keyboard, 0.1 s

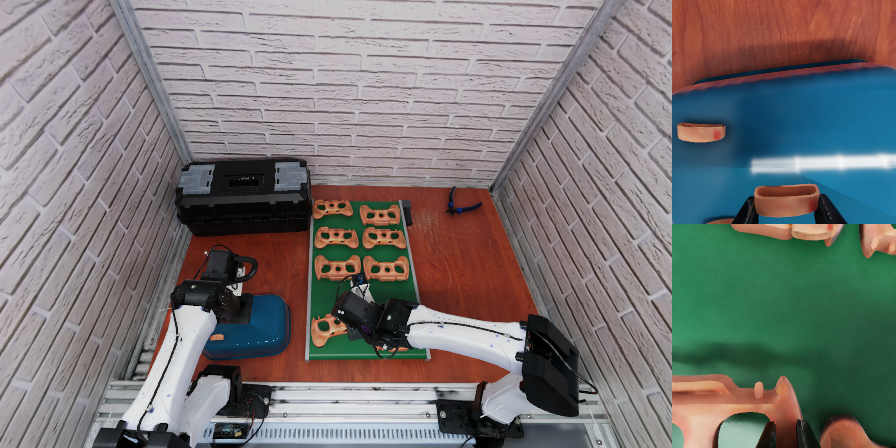R 94 801 302, -11 87 47, 97 0 23, 12. L -217 776 304, 0 96 26, 100 1 -2, 29. Camera 900, 3 80 60, 100 -4 0

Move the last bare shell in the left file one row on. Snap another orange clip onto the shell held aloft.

R> a5 r4 w10 q6 x12 L> d14 r5 w2 e6 j1 x29
